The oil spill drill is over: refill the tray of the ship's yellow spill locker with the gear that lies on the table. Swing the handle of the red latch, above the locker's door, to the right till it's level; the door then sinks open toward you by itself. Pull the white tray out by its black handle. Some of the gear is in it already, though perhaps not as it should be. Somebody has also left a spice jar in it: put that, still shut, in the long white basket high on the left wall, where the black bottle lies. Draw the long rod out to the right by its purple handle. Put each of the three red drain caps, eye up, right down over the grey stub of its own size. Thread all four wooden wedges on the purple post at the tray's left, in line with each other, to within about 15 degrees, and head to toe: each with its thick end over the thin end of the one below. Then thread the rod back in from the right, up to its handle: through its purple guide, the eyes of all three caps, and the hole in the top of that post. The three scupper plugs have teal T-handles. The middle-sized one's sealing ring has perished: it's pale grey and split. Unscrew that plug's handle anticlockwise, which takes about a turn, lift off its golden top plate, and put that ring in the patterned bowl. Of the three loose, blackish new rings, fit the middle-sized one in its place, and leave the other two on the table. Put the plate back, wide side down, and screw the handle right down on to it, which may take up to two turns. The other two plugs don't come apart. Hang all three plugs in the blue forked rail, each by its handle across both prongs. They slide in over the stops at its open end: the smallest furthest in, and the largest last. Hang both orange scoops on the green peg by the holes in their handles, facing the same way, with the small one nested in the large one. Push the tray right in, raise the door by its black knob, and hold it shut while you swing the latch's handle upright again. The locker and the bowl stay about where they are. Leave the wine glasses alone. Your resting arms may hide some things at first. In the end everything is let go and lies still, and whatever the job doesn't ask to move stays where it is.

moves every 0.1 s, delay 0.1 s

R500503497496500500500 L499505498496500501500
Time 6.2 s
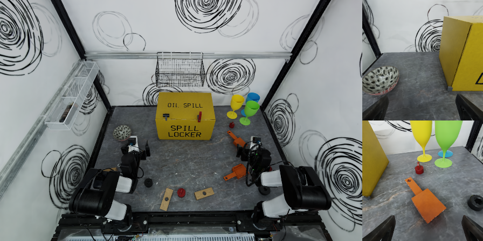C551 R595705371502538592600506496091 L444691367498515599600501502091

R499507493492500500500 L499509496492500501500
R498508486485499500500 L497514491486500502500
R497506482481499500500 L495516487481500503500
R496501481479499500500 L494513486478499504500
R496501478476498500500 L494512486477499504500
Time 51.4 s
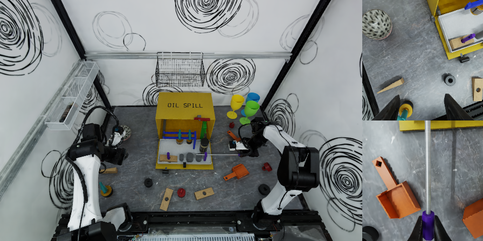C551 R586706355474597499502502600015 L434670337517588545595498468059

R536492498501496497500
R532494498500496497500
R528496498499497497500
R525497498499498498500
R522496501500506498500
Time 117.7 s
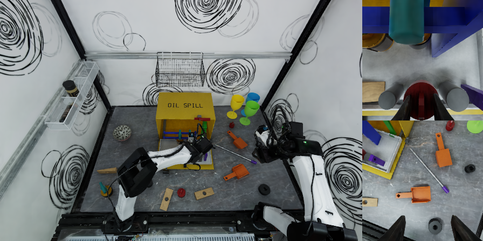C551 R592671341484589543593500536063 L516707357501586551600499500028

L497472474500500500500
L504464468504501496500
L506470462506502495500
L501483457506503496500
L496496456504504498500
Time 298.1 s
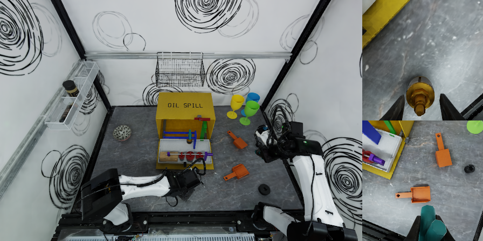C551 R592670341484589543593499537021 L509715312524594525573500431047

L498505500
L498505500
L498505500
L498504500
L499502499
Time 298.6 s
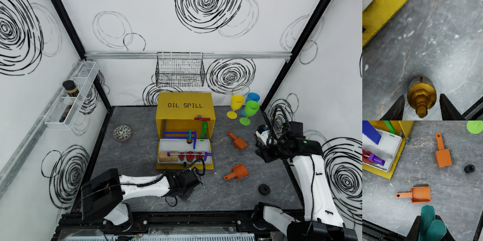C551 R592670341484589543593499537021 L508716313524594525572500431047

hold
hold
L500500499500500500466
L500500500500499500466
L500500500500499501483
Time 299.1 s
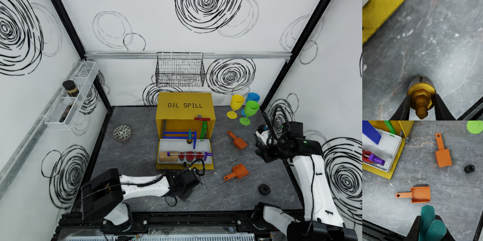C551 R592670341484589543593499537021 L508716312524594524572500430031

L500500500500499501488
L500500500500500500488
L500500500500500500488
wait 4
L498497500500499501490
L497494499499499502490
L495486498
L493478498499499503490
L496472499
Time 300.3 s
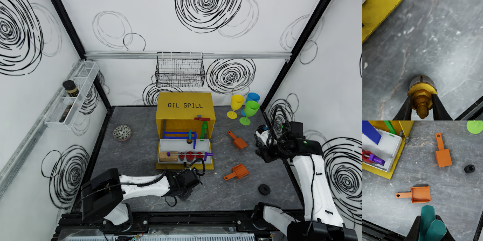C551 R592670341484589543593499537021 L507716312522595523572500431026

L499466500
L498467500
L496470499500499500490
L507470505501500498490
L520469512502501496490
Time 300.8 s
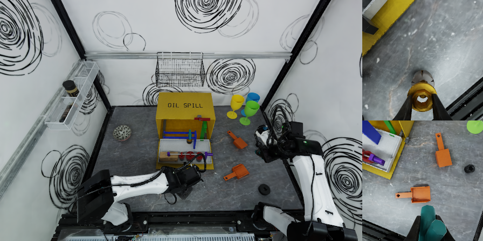C551 R592670341484589543593499537021 L506708312520595522572501431026

L532467518503501494490
L527476515502502495490
L525494515501502497490
L526508516501502497490
L532515519502501496490
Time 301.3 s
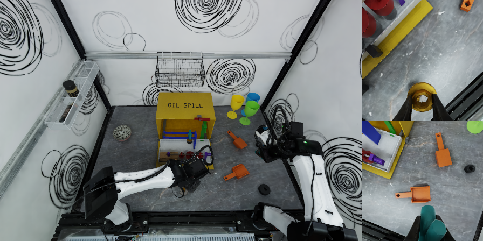C551 R592670341484589543593499537021 L516701317524594524572500430026

L533520519502501495490
L532519518503501494490
L526510515503501493490
L521509512503501494490
L518508511503501494490
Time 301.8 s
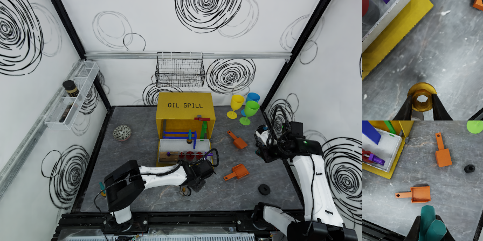C551 R592670341484589543593499537021 L523713321522595524572500430026

L515511509502501495490
L509513506501501497490
L505512504
L503511502
L502510502
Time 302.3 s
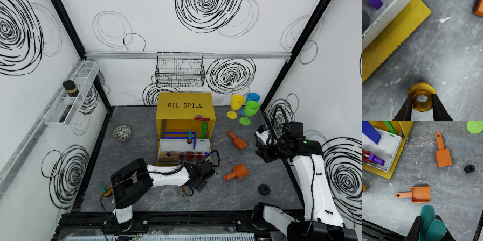C551 R592670341484589543593499537021 L526718323525594525572499430026

L502508502
L501507501500501500490
L499507501
L498508500499501501490
L498505500
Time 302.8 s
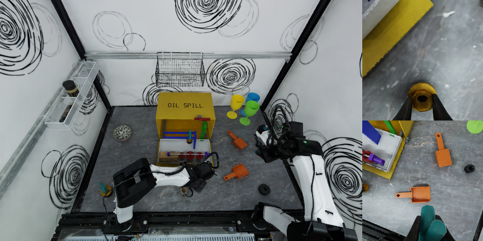C551 R592670341484589543593499537021 L526721323525594525572500430026

L499503500
hold
hold
L500501501500501500522
L500501501500501500522
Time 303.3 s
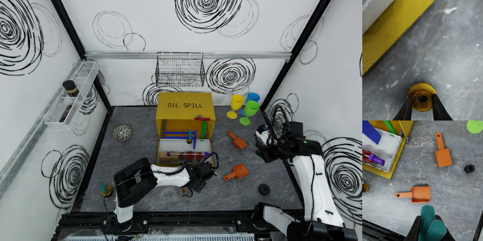C551 R592670341484589543593499537021 L525722323524594524571500430029

L500501501500501500516
hold
hold
hold
L497498498
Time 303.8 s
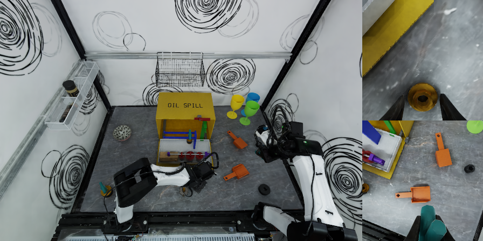C551 R592670341484589543593499537021 L525722323524594524571500429047

L496495497
L491486493499499502500
L487476490499499503500
L483461487499499502506
L481449486500498500505
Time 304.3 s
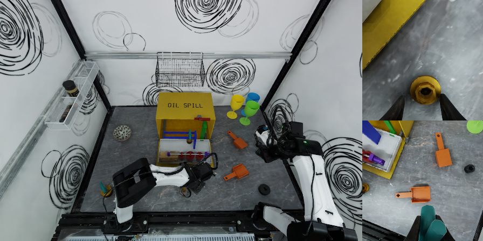C551 R592670341484589543593499537021 L523723322521595522571501429047

L477453482501498497511
L474463480502498496509
L477479483501498498505
L477492485501497500505
L481498487501497500505
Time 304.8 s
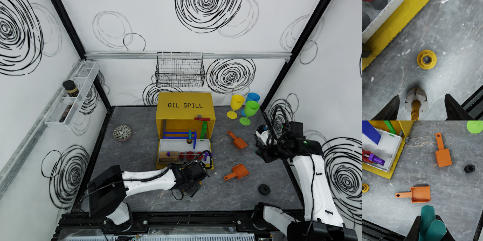C551 R592670341484589543593499537021 L514709316525594523571499430062

L482498489
L488496493502498497500
L492495496503498496500
L494497496503498497500
L496496497503498497500
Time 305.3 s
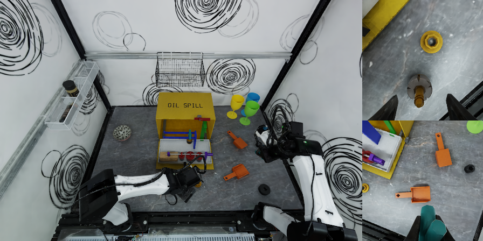C551 R592670341484589543593499537021 L507712311523595522572499430065

L500494499503498496500
L499494500503498497500
L498494500503498498500
L497495499503499498500
L498495500503499498500
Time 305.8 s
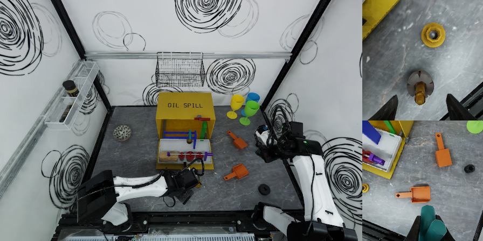C551 R592670341484589543593499537021 L506713310522595522572499430065

L499493501503499498500
L502491502503499497500
L502491502503499497500
L502491502503499497500
L502491502503499498500
L502492502503499498500
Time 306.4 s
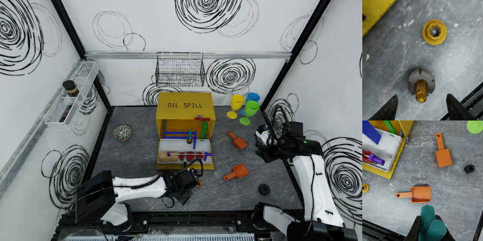C551 R592670341484589543593499537021 L505714310523595522572499430065

L501495501
L500497501
hold
hold
hold
